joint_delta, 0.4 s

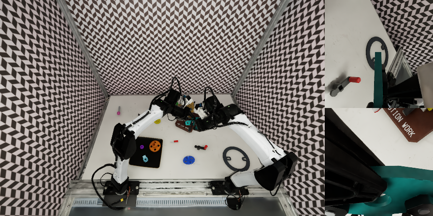R joints 25 82 83 -70 -13 8, 267 -134 219, 22 35 -91, 36 -90 -25, 37. L joints -40 113 105 -38 45 -28, 314 -110 242, -10 -86 -50, -46 -41 79, 8. Camera -120 56 881, 63 1 -78, 0 -100 -2

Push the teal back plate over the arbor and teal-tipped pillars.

R481499562441485474501 L500500500500500500492
